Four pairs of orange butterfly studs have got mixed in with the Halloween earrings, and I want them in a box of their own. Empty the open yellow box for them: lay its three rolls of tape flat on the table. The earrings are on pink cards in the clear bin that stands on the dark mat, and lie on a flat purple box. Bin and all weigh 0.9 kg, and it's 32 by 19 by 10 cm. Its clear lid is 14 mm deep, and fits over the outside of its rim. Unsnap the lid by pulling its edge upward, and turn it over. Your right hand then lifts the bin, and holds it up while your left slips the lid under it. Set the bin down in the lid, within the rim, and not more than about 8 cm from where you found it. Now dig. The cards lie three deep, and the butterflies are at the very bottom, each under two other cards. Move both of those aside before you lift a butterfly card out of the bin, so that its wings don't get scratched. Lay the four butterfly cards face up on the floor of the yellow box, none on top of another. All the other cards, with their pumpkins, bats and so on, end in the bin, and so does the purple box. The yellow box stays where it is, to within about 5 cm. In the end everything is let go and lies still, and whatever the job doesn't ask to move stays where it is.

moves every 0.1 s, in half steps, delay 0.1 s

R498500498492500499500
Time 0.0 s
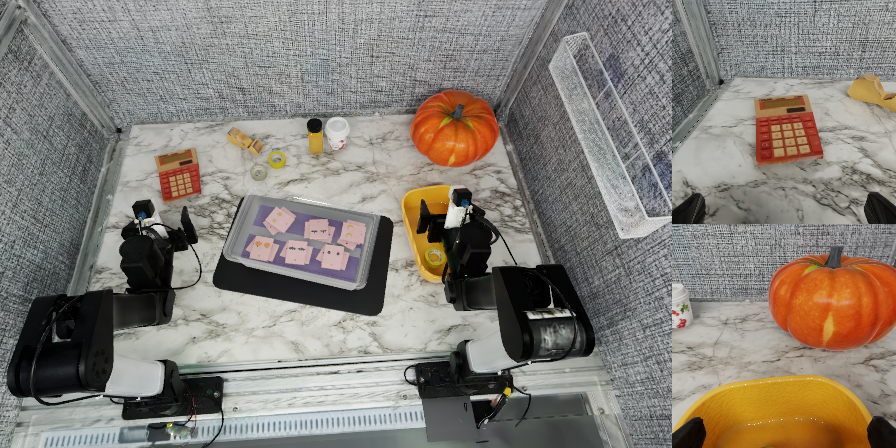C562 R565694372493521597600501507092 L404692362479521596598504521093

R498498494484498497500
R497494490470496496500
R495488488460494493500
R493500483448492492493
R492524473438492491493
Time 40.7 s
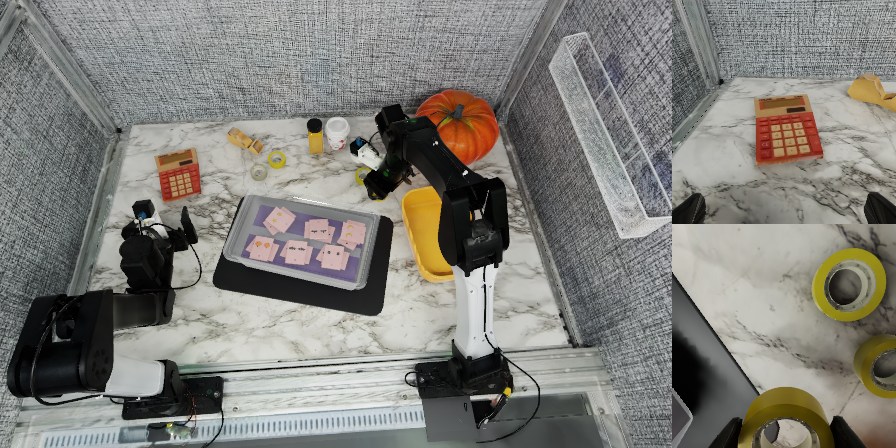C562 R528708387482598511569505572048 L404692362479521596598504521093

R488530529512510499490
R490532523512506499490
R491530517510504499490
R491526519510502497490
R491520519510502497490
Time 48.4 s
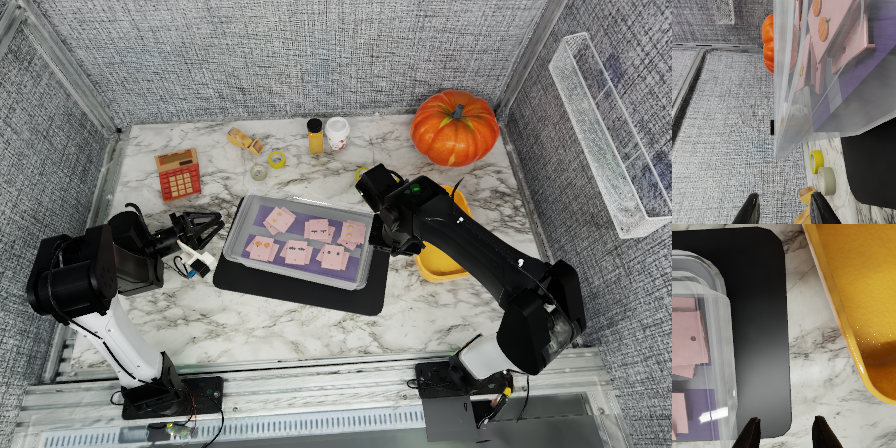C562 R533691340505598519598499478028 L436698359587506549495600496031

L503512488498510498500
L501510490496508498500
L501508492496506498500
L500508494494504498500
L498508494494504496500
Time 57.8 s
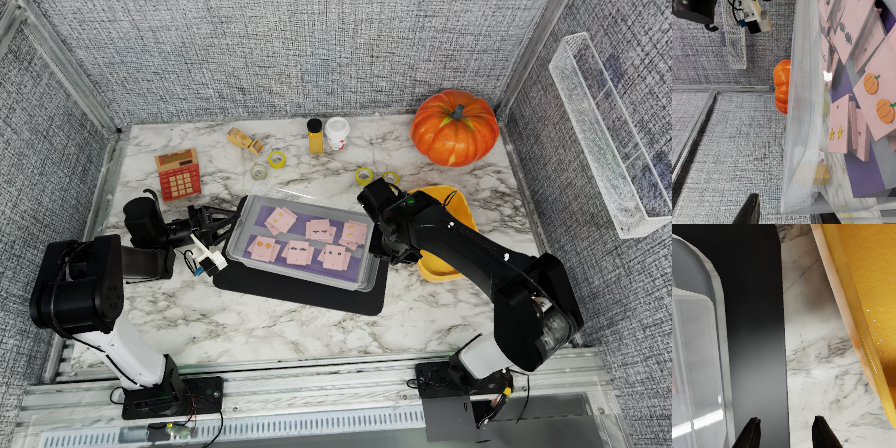C562 R534702340505598518598499478028 L450689355594505533496600497031

L502510500500494500500
L502510498
L502510500
L502512500
L500510502
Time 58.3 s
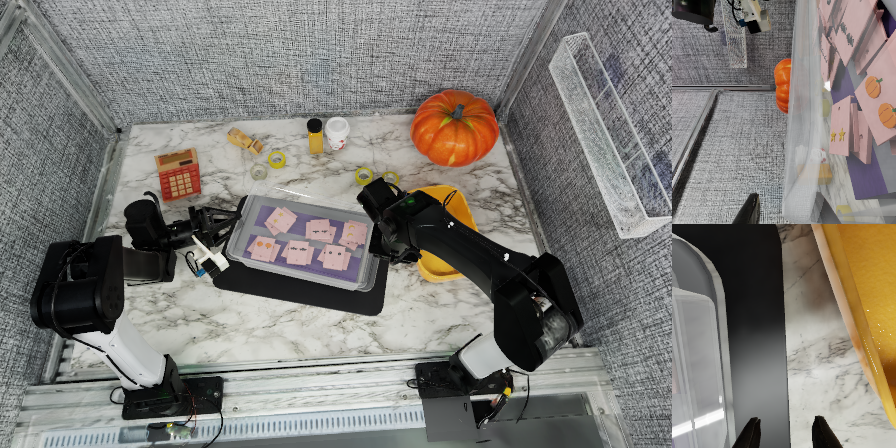C562 R534702341505598518598499478028 L450689355594505534496600498031

L500510502
L500510500
L500508500496500500469
L500506500496500500469
L500504500498500500487
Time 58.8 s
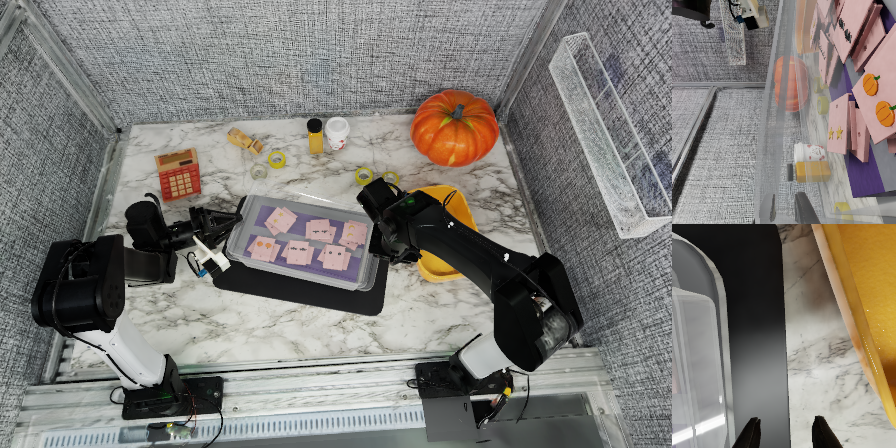C562 R534702341505598519598499478028 L450690355593505536496600497013

L500504498496500500488
L500504498496500500488
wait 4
R504488500 L496492500
R508478499 L494482502
R514456497 L488464501
R522440496 L486444503
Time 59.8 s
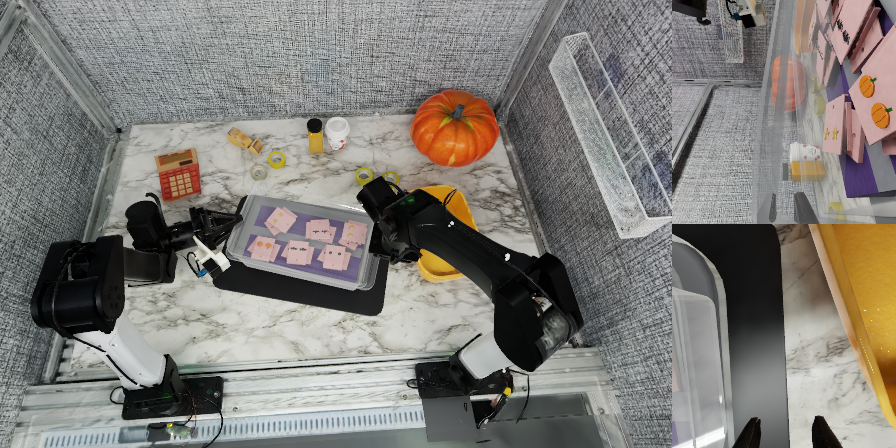C562 R534701341506598518598498478028 L450690355593506536496600492013

R525436492 L484438503508504501490
R531442486 L484434505512504501490
R527466482 L488450501514506501490
R521484482494498498500 L494462500514506501490
R517492483 L496466498514506501490
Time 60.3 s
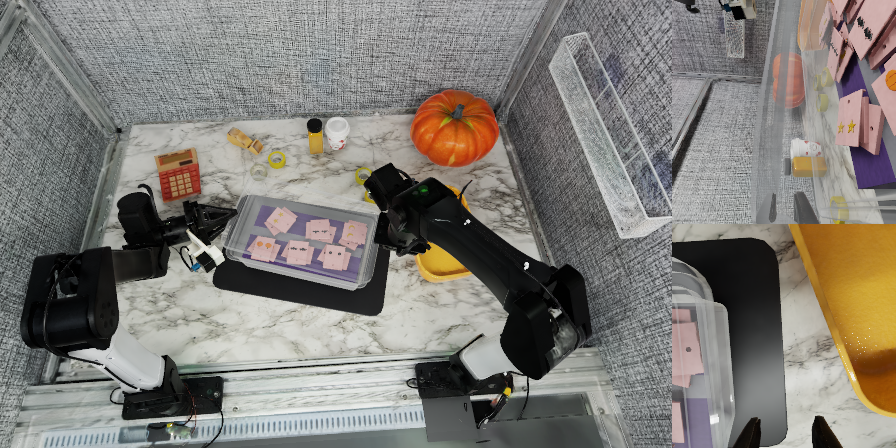C562 R536692341504598520598500478028 L448686355593508536496599489013

R513494487 L496464500516506501490
R513492489 L496462500518506501490
R513492491 L496460502520506501490
R511492491 L496464502518504501490
R506494494 L498476500512502501490
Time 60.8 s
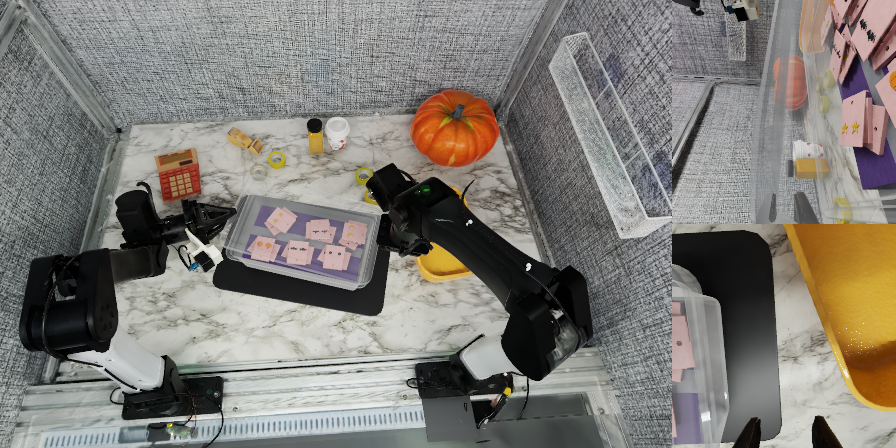C562 R537691340505598519598500478028 L448683355593507535496600493013

R502498496 L498488500508502501490
L500496500
hold
hold
hold
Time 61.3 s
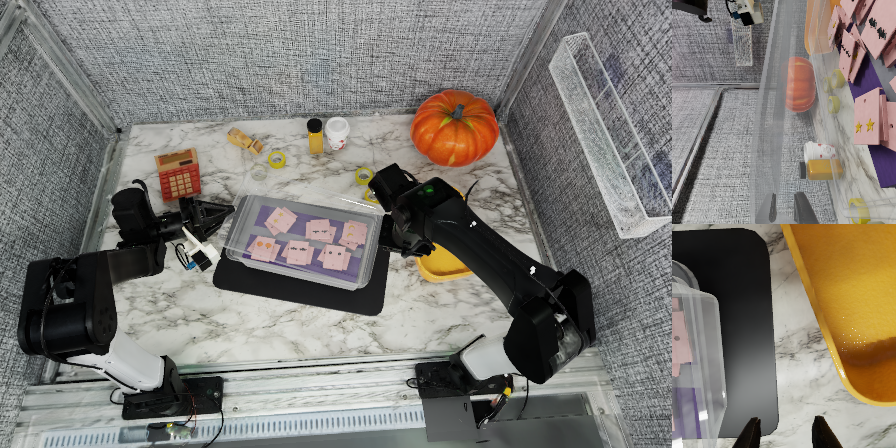C562 R537691340504598519598500479028 L448681355594505534495600497013

L500504502
L500504502
L485494507492494497490
L473484510484488495490
L455474513473480490490
L447468512461476485490
L447472512451474480490
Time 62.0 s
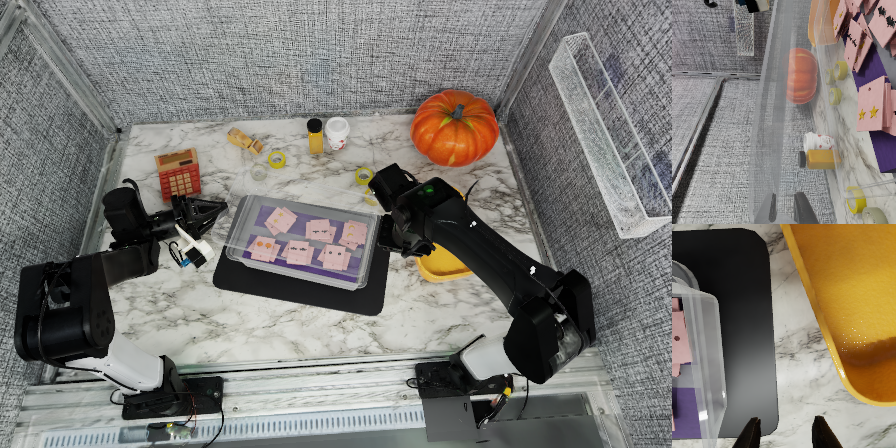C562 R537691340504598519598500479028 L442678356591505540499600490013

L451482512446474476490
L455492511442474474490
L459496509442474472490
L461498507442476470490
L464502505442476470490
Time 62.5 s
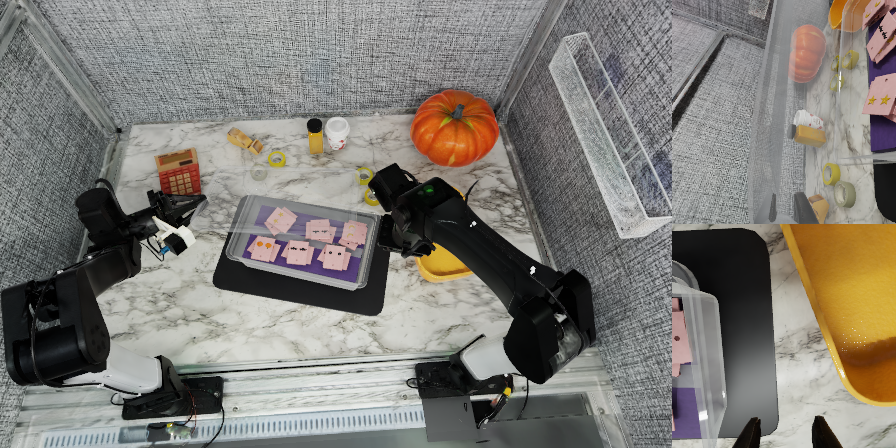C562 R537691340504598519598500479028 L433673357586506551515592465013

L466506503442476468490
L468508504442476466490
L470510502445476464490
L470516500445478464490
L472518500447478464490
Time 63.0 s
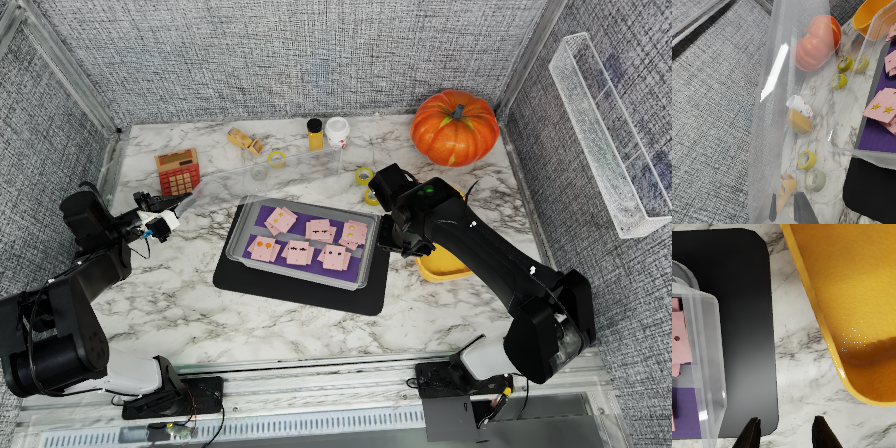C562 R537691340504598519598500479028 L427673358580507560537573442013

L472514500449478462490
L474516498449478462490
L476516498449478460490
R490502497500492498500 L476514498451478460490
R480502495502484494500 L476514498453478460490
